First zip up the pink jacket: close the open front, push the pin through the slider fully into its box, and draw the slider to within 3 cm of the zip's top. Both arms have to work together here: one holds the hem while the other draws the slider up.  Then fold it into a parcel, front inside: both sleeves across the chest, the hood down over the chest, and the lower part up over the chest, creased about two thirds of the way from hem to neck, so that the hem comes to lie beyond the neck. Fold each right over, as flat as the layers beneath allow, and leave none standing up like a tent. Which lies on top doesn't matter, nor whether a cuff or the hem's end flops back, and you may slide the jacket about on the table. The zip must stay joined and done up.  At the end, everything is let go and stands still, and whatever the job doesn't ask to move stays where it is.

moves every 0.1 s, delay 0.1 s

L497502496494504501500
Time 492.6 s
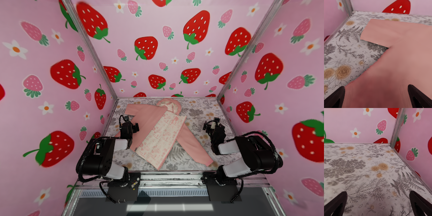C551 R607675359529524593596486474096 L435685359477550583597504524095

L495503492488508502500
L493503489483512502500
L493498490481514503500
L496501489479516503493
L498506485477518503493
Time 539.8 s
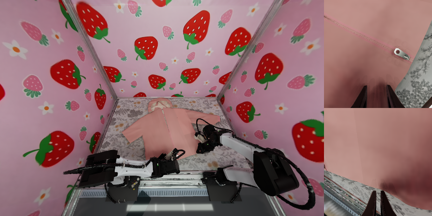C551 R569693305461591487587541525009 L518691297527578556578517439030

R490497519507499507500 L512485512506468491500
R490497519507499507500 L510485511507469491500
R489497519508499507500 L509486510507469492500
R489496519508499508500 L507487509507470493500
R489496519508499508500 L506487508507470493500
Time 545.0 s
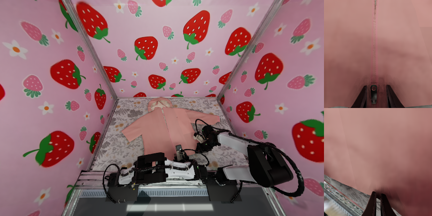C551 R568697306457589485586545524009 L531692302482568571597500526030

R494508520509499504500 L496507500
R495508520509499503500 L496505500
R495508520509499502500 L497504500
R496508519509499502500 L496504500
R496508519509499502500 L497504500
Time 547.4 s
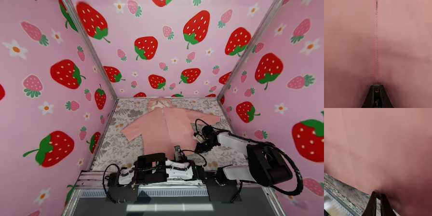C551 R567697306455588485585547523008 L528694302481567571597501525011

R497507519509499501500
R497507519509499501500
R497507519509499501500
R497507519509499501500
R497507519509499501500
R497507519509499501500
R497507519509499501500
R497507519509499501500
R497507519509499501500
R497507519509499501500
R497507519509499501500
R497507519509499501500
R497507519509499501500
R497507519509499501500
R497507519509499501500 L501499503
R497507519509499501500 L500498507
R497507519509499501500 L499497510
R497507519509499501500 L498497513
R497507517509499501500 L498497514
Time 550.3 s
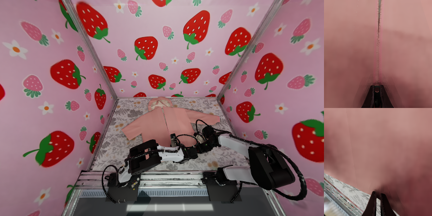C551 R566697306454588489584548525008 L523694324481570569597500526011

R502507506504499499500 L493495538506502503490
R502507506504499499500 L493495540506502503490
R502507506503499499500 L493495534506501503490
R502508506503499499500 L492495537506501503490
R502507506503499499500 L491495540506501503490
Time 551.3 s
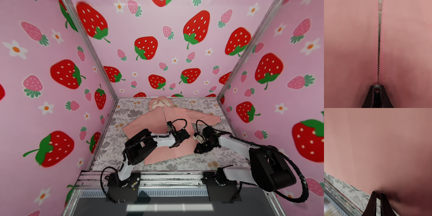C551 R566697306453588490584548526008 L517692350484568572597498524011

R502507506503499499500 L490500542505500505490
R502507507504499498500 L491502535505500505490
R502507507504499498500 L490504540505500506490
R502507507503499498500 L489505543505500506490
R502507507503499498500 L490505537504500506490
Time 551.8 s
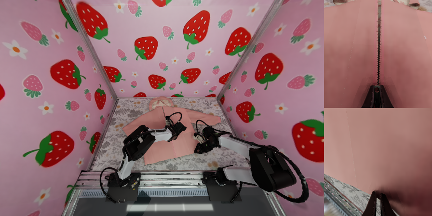C551 R566697306453588490584548526008 L514691362484566573597497523011

R502507507503499498500 L489504541504499505490
R502507507503499498500 L488504544505499506490
R502507506503499498500 L490505537504499506490
R502507506503499498500 L489505541504499505490
R502507507503499498500 L488503544505499505490
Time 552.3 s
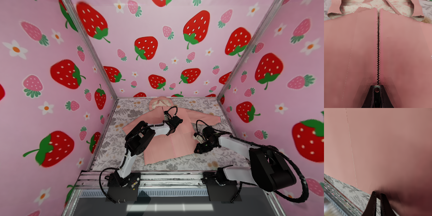C551 R566697306453588490584548526008 L512691374484565574597498523011

R502507507503499498500 L489504538504499505490
R502507506503499498500 L488504541505499504490
R502507507503499498500 L487504544505499504490
R502507506503499498500 L489505538505499504490
R502507507503499498500 L488505542505499504490
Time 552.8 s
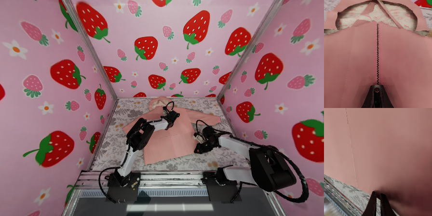C551 R566697306453588490584548526008 L509691387484564575597498522011

R502507507503499498500 L487504544505499504490
R503507507503499498500 L489505538504498504490
R503507506503499498500 L488505541504499504490
R502507507503499498500 L488505543504499504490
R502507507503499498500 L489505537504499504490
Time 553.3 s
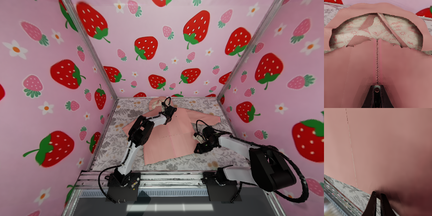C551 R566697306453588490584548526008 L506691399483562576598499522011

R503507507503499498500 L489505536504498503490
R503507507503499498500 L489505532503498504490
R503507506503499498500 L489506533503498503490
R503507506503499498500 L489506529503498503490
R503507506503499498500 L490506524503498503490
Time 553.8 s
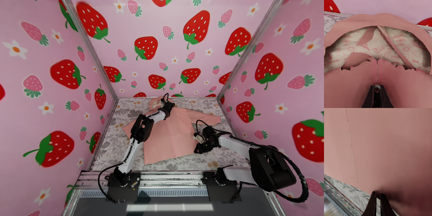C551 R566697306453588490584548526008 L504691409483562577598499522011

R503507506503499498500 L490506522503498503490
R503507506503499498500 L491507518503498503490
R503507506503499498500 L492507517503498503490
R503507506503499498500 L492507517503498503490
R503507506503499498500 L491507517503498503490
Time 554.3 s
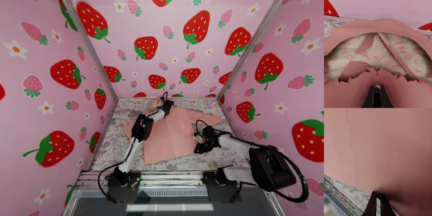C551 R566697306453588490584548526008 L503691413483561577598500522011

R503507506503499498500 L491507518503498502490
R503507506503499498500 L491507518503498502490
R503507506503499498500 L491507518502498502490
R503507506503499498500 L492508515502498502490
R503507506503499498500 L492508512502498502490
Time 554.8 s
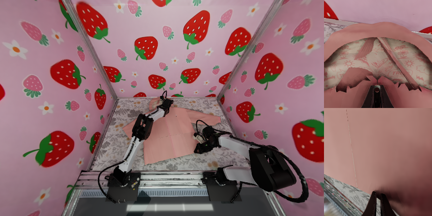C551 R566697306453588490584548526008 L502691416483561577598499522011

R503507506503499498500 L493508510503498503490
R503507506503499498500 L493508509503498503490
R503507506503499498500 L493508509503498503490
R503507507503499498500 L493508509503498503490
R503507506503499498500 L493507509503498502490
R503507506503499498500 L493503507503498502490
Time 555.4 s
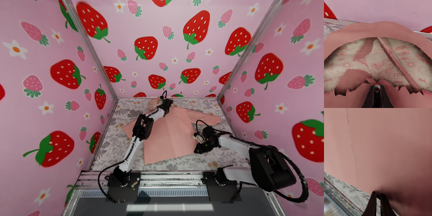C551 R566697306453588490584548526008 L502693417483561577598500521011

R503507506503499498500 L493498506503498501490
R503507506503499498500 L494497505502498501490
R503507506503499498500 L494497504502498500490
R503507506503499498500 L495498503
R503507506503499498500 L495498502
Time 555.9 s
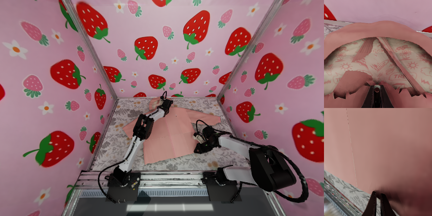C551 R566697307452587491583548526008 L502693418482560578598501521011

R504507505503499497500 L496498501
R504507505503499497500 L498499500
R504507505502499497500
R504507505502499497500 L501500498
R504507505502499497500 L502501497
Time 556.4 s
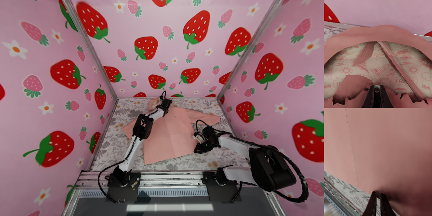C551 R566697307452587491583549526008 L500693419481558579597501523011

R504507505502499497500 L503501497
R504507505502499497500 L503502497
R504507505502499497500 L503502497
R504507505502499497500 L503501497
R504507505502499497500 L503501497
R504507505502499497500 L503502497
R504507505502499497500 L503502497
R504509505502499497500 L502502500
R504510505503499497500 L501502503
R504510505503499497500 L501502506
R504510505502499497500 L500503508
R504510505502499497500 L500503508
R504510505502499497500 L500502506
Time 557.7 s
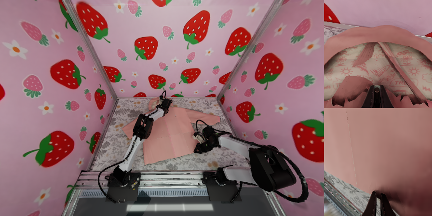C551 R566697307452587491583549526008 L500693420481559579597501523011

R504510504502499497500 L499502505
R504510504502499497500 L499502505
R504510504502499497500 L499502505
R504510504502499497500 L499502505
R504510504502499497500 L499502504
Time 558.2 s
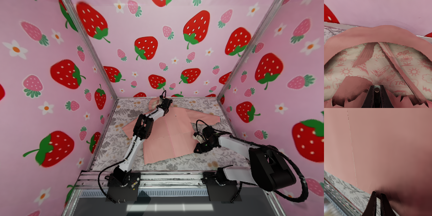C551 R566697307452587491583549526008 L501693421481559579597501523011

R505510504502499497500 L498502503
R505510504502499497500 L498502502
R505510504502499497500 L498502502
R505510504502499497500 L498502501
R505510504502499496500 L498502501
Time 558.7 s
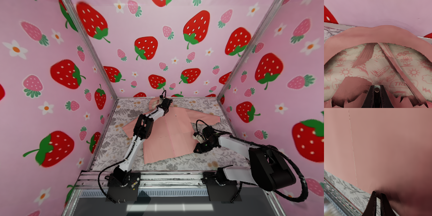C551 R565697307451587491583549526008 L501693421481559579597500523011

R505510504502499496500 L498502500
R505510504502499496500 L498502500
R505510504502499496500 L498502500
R505510504502499496500 L498502500
R505510504502499496500 L498502500
R505510504502499496500 L498502500
R505510504502499496500 L498502500500499501530
R505510504502499496500 L498502500500499501530
R506510503502499496500 L498502499499499501524
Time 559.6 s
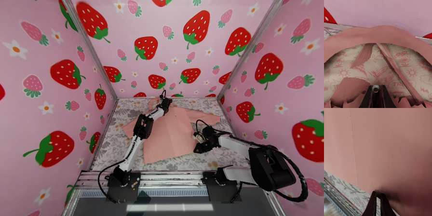C551 R565697307451587492583549527008 L501693422482558579597499522038

R506510502502499496500 L498501498
R506510502502499496500 L498502498
R506510502502499496500 L498502498
R506510502501499496500 L502502496
R506510502501499496500 L510503493498502501500
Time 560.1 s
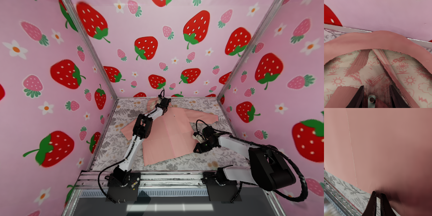C551 R565697307451587492583550527008 L495694423477558578596502527039

R506510502501499496500 L517500493499504499500
R506510502501499496500 L517497495500504499500
R506510502501499496500 L515497496500503499500
R506510502501499496500 L512497497500503499500
R506510502501499496500 L511498497500503498500
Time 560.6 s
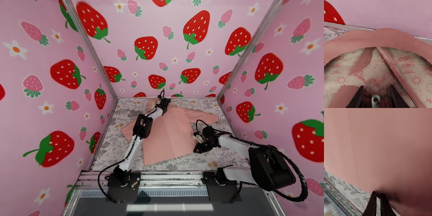C551 R565697307451587492583550527008 L496694422477558578596503527039

R506510502502499496500 L510498498499503498500
R506510502502499496500 L509498498499503498500
R506510502502499496500 L508498498499503498500
R506510503502499496500 L506498498
R506510503502499496500 L504499499
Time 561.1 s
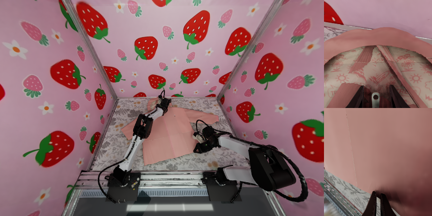C551 R565697307451587492583550527008 L497694422478558578597502526039

R506510503502499496500 L503498499
R506510503502499496500 L503498499
R506510503502499495500 L503498499
R506510503502499495500 L502498499
R506510503502499496500 L501499499
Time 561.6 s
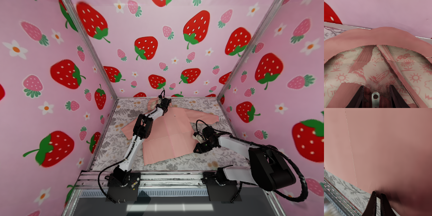C551 R565697307451587492583550527008 L498694422479559578597501525039

R506510503502499496500 L501498499
R506510503502499495500
R506510503502499495500
R506510503502499496500
R506510504502499496500
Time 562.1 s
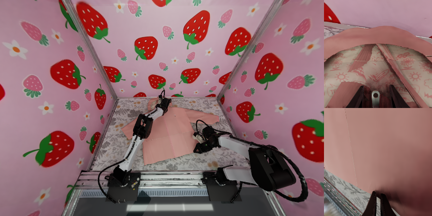C551 R565697307451587492583550527008 L499694422480560578597501524039

R506510503502499495500
R506510503502499495500 L497499501
R506510504502499495500 L496499502
R506510504502499495500 L496499502
R506510504502499495500 L496499502
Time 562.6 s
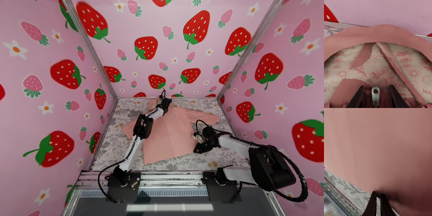C551 R565697307451587491583550527008 L499694421481560578597501523039

R506503503503500491500 L496492502
R505496503505501486500 L497484502
R505489502506503482500 L497477502
R504482504506505481500 L498470503
R501475510508507483500 L497455505504498500516
R497469517510508485500 L496442507505497499516
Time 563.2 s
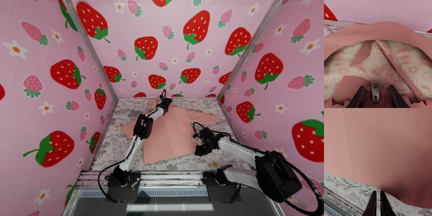C551 R568695302472596491591530529008 L500693420481563575598504521046

R495474520510507492500 L494446508506497499509
R500480534513504499500 L481453500506502499500
R504486547515499505500 L467467490505507499500
R503485558519495508500 L460475486504510500500
R501484565522491510512 L458470494508512498505
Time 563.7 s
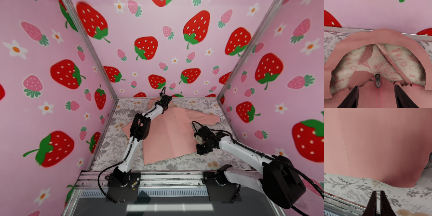C551 R572692308480598499595519526009 L496682411489566574599504511055

R498482570525487511512 L458465500511513497505
R497481571525486512509 L462467499511514497500
R497480573526485513511 L465467497510515497500
R497479574527485513511 L466468496510516497500
R497478572527485512507 L467470495510516498500
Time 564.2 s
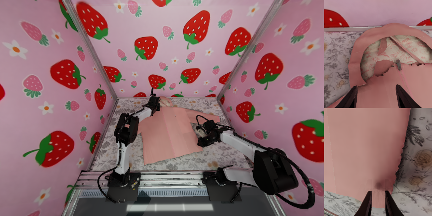C551 R577692324473596510590522538026 L482676404505566575600500493059

R498477574528485512512 L464471493510516499506
R499476575528484512512 L464472492509517499506
R501476574528485512507 L466474491509517499500
R501475574529485512511 L465474491509517499500
R502474574530485512511 L465475489509517500500
